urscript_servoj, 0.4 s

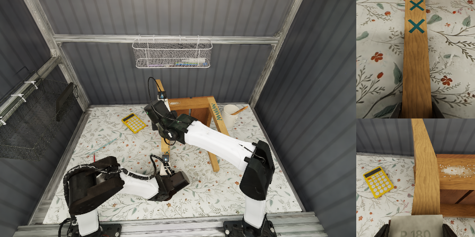R joints 53 108 101 -32 38 26, 391 39 278, 85 12 -51, 14 -99 0, 54. L joints -66 107 47 -5 -45 -56, 252 29 21, 77 1 -64, 1 -100 0, 28. Camera -121 -5 805, 68 -3 -73, -2 -100 2
servoj([0.9251, 1.8804, 1.7669, -0.5622, 0.6579, 0.4508]) # right
rq_move(106) # right
servoj([-1.1533, 1.8657, 0.8229, -0.0871, -0.7915, -0.9792]) # left
rq_move(179) # left

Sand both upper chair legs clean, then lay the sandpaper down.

servoj([1.0366, 1.7753, 1.6248, -0.6816, 0.7148, 0.5764]) # right
rq_move(119) # right
rq_move(204) # left
